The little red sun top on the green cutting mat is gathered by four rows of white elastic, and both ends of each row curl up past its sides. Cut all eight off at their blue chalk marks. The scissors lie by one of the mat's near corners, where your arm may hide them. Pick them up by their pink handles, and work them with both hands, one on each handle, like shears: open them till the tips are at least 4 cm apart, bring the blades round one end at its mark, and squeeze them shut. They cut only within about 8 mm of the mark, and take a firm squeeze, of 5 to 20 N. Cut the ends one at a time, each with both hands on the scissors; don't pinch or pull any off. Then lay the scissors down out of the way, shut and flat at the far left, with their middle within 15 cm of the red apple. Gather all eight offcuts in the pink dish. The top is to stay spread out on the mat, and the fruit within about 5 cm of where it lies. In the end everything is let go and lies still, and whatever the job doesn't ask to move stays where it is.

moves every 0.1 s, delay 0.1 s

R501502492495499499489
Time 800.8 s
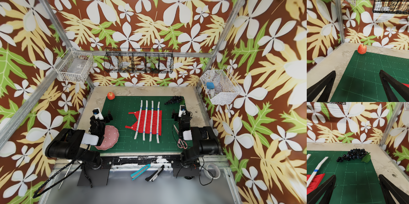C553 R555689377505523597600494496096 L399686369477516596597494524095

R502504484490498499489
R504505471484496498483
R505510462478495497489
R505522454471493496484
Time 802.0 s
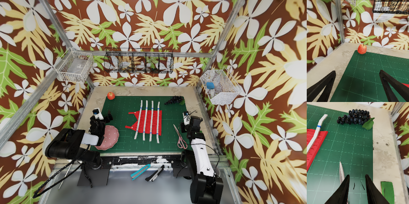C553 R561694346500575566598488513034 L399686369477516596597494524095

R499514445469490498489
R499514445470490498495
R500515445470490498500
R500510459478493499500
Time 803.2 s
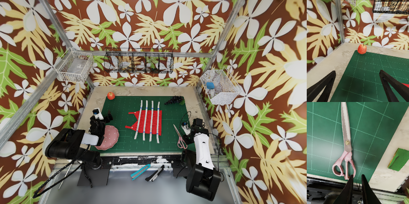C553 R564705318500599512594496533020 L399686369477516596597494524095

R499508487491497499500
R499508488492497499500
R499509488492497499500
R499509488492498499500
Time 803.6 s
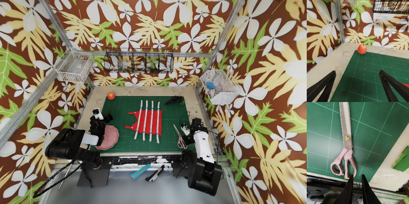C553 R565707317501600505594498535020 L399686369477516596597494524095

R499506490494498500500
R499503491495498500500
R499501492496499500500
R499501492497499500500
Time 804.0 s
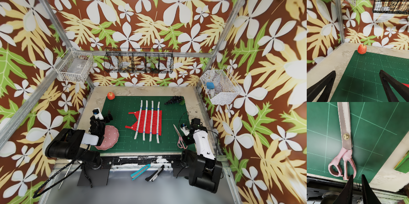C553 R565708316501600503593498536020 L399686369477516596597494524095

R498501492497499500500
R498501492497499500500
R498501492497499501500
R498500493
R499500495
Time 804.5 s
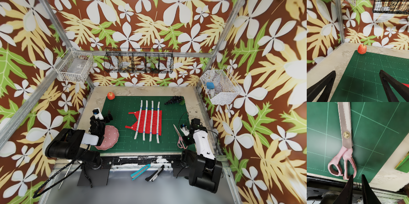C553 R565709315501600502593498536020 L399686369477516596597494524095

R499500497
hold
hold
hold
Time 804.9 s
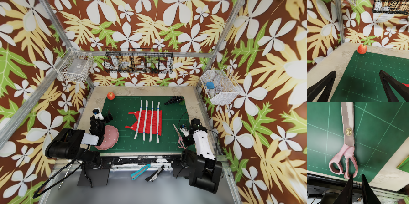C553 R564709314501600500593499537020 L399686369477516596597494524095

hold
R499504499
R498508498500501501500
R498507499
R500506503
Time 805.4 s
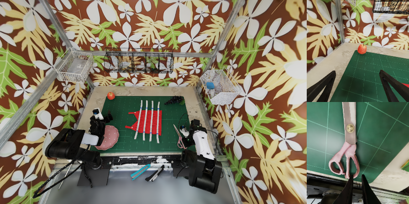C553 R564711312500600498593500537020 L399686369477516596597494524095

R500506506
R500508506
R500508505
R500508506
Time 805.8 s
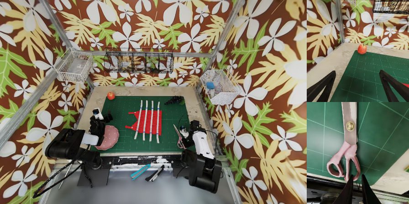C553 R564713312500600499593500537020 L399686369477516596597494524095

R500508506
R500506506
R500503506
R500501506
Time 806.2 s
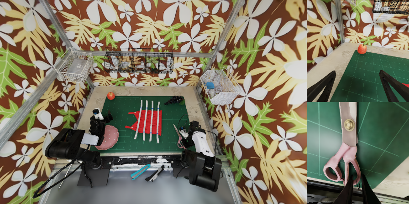C553 R564714312500600499593500538020 L399686369477516596597494524095

R500501505
R500501504
R500501504
R499501503
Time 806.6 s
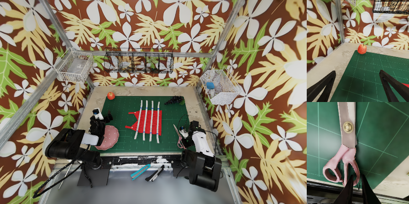C553 R564715313501600500593500538020 L399686369477516596597494524095

R500500502
hold
hold
hold
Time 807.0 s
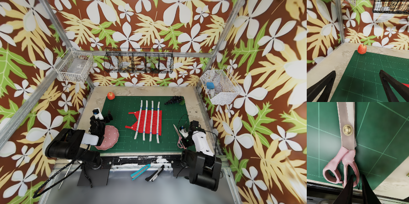C553 R564715314500600500593500537020 L399686369477516596597494524095

R500500500500500500480
R500500500500500500480
R500500500499500500492
R500500500499500500493
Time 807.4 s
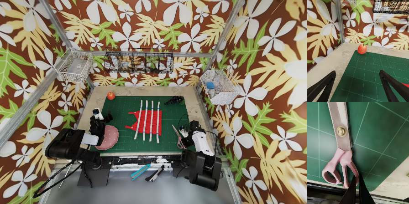C553 R564715314500600501593500537008 L399686369477516596597494524095

R500500500499500500493
R500497500 L508490503
R500494500 L516480506
R500487501 L528475504501501501493
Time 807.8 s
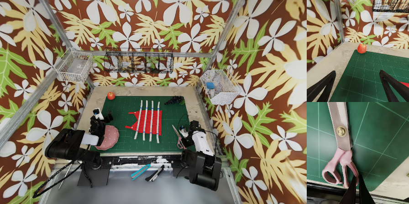C553 R564715314500600500593500537008 L402685369479517596597494522095

R499482502 L533476501501500503493
R499477504 L533489496498499504500
R497473507 L531496493496501510495
R495471507 L529493493498503515495
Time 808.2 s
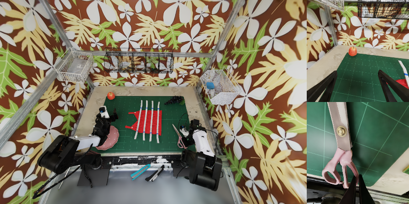C553 R564710314500600499593501536008 L416680368486515598599497515087

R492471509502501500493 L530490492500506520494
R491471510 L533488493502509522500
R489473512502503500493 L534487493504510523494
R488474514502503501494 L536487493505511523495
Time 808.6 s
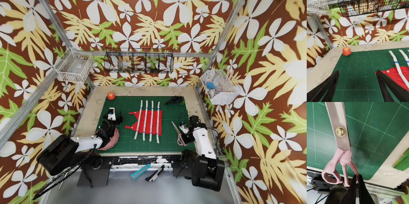C553 R562703318500600501593500537004 L427680365494516599599515504080

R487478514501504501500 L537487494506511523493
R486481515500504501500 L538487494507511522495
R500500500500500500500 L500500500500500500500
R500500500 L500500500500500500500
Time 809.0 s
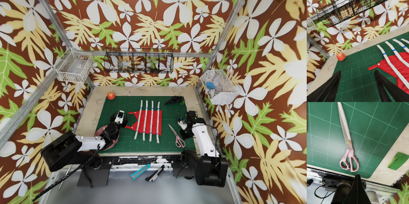C553 R558697323499600503593500536000 L439681362506514599593536489073

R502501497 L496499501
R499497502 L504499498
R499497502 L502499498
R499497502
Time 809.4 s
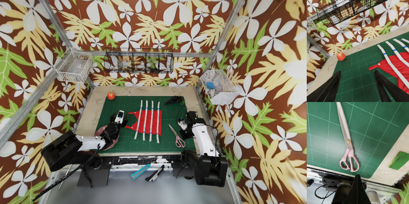C553 R558698322499600502594500535000 L438681362505515599593535490073

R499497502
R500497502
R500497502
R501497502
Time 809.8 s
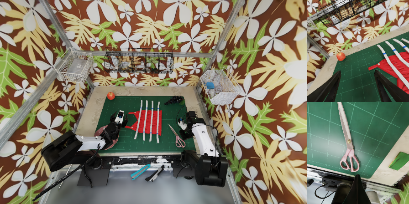C553 R558698322499600502594500535000 L438681362505515599593535490073

R501497502
R501498501
hold
hold
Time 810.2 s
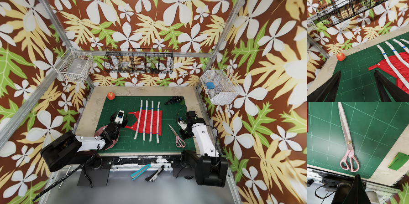C553 R558697322499600503593500536000 L438680362505514599593535490073

hold
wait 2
R501506498499496500519
R502512495499493500519
R504521491499488499514
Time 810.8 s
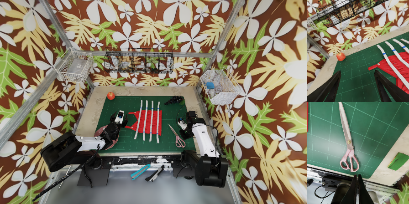C553 R558697322499600503593500538012 L438680362505514599593535490073

R505529488498484499500
R505523491499487499500
R504522496500491500500
R503521499501494500500
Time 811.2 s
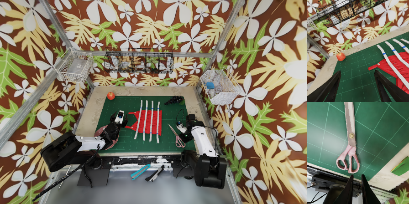C553 R559704319500600501587500550019 L438680362505514599593535490073

R503523497500496500500
R502519498
R501516499
R501515499
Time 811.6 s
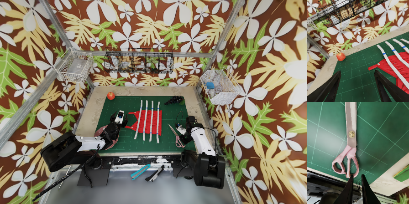C553 R560708318500600501585499553019 L438680362505514599593535490073

R501516498
R501515497
R501514498
R500514498
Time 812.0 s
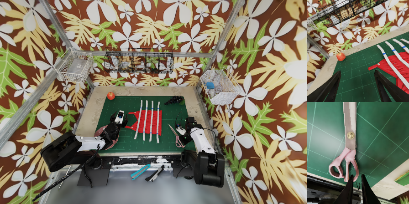C553 R560711319500600502584499554019 L438680362505514599593535490073

R500513497
R500511496
R500509496
R500508496
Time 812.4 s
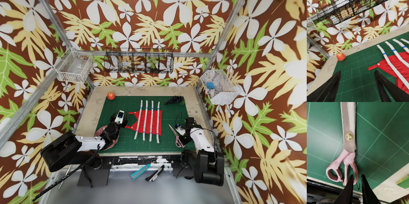C553 R560712319500600503584498554019 L438680362505514599593535490073

R500507495
R500507494
R500507494
R500506495
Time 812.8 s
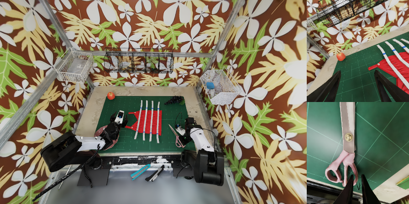C553 R560713319500600502584499554019 L438680362505514599593535490073

R500503498
hold
hold
hold
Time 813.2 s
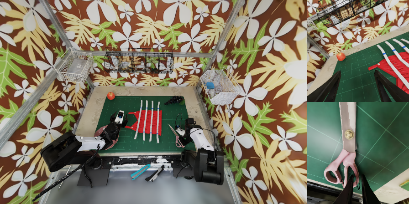C553 R560714318500600501585499553019 L438680362505514599593535490073

hold
R500502499
R500504499
R500503499
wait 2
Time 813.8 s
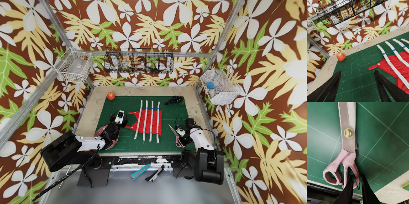C553 R560715318500600500585500553019 L438680362505514599593535490073

hold
R500501501501500500481
R500501501501500500481
R500501500500500500493
R500501500500500500493
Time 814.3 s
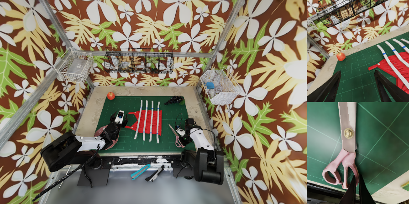C553 R560715318500600501585500553008 L438680362505514599593535490073

R500501500500500500493
R500497500 L506490506
R499493500 L512479511
R498484502 L527475511501502502494
R497475504 L538476507501503504494
R498470506 L536488502500503506500
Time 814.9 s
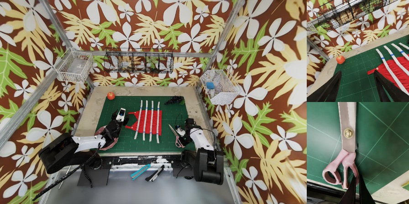C553 R560714317500600500585500553008 L444674364507512599593535489068

R495465511502502500493 L533499499500505513500
R491463512502503501493 L532503498502507518500
R487461515502505501493 L536502497504511521493
R485462518502507502493 L540497497507513520493
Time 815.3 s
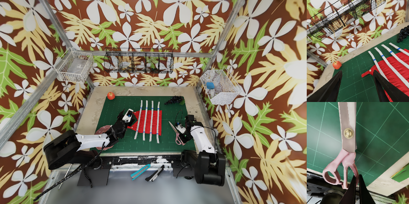C553 R559705321500600502585499552008 L455674362514514598587546481065

R483466520501509502493 L542493497509513519493
R481470521501510502493 L546492495511515518500
R479472524501510502493 L547492494512515518495
R479473526502510502493 L546492494513516518500
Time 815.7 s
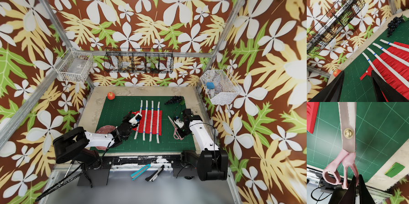C553 R553696329499600504588499547008 L468676359525512596568568473056

R479474529503510502493 L547492494514516517494
R478476529503510502493 L547492494514516517500
R478477530504510502493 L548493493515516517495
R478478531504510502493 L549494492515516516500
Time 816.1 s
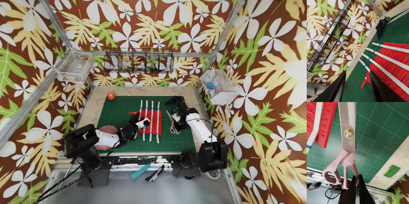C553 R547691336499600505591499541008 L479677356536509593551581472050

R478478532504510502493 L549495492516516516495
R477477532504510502493 L549497492517516516500
R477476532505510502493 L548497492518516516495
R478474531505509502493 L549497492518516515500
